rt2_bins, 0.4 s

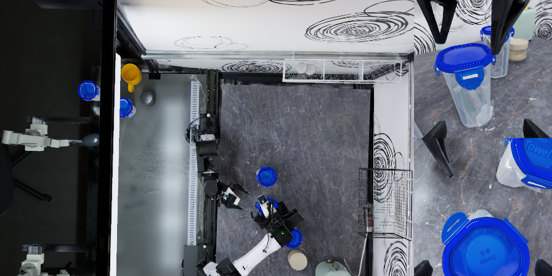R 270 -12 169, -15 31 -94, 85 53 4, 93. L 167 17 117, 89 -45 -11, -45 -89 -7, 73. Camera 23 256 2016, -1 2 -100, 100 2 -1

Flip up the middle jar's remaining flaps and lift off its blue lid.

0 129 129 121 126 132 128 0 135 126 128 126 128 133 59
